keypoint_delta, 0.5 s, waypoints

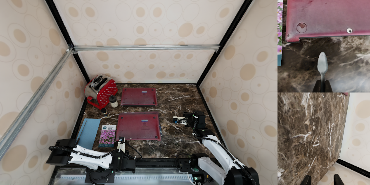R 344 776 418, -7 58 81, -6 -82 57, 33. L -108 864 191, 2 82 57, 100 0 -4, 5. Camera 907, 0 77 63, 100 0 0

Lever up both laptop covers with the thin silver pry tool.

R500500500501502498501495503 L485513507497498502507498502
